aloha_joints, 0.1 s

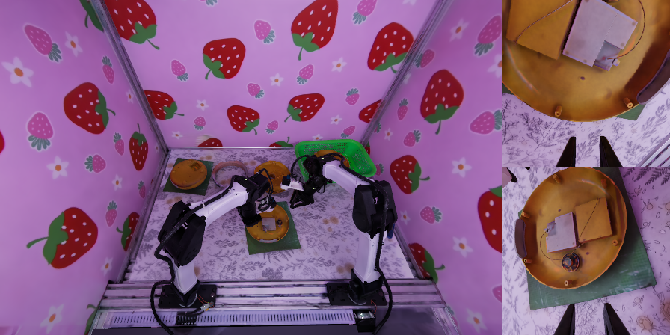R joints 17 117 91 -71 -38 -63, 326 -109 93, -24 57 -79, 93 -12 -36, 25. L joints -41 104 81 -67 4 25, 244 78 89, -5 -6 -100, -91 -41 7, 21. Camera -118 77 874, 64 -1 -77, -1 -100 0
[-0.710, 1.813, 1.409, -1.162, 0.069, 0.429, 0.22, 0.292, 2.041, 1.595, -1.231, -0.664, -1.094, 0.27]

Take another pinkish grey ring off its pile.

[-0.631, 1.782, 1.453, -1.189, 0.092, 0.271, 0.23, 0.295, 1.950, 1.578, -1.288, -0.702, -1.239, 0.28]
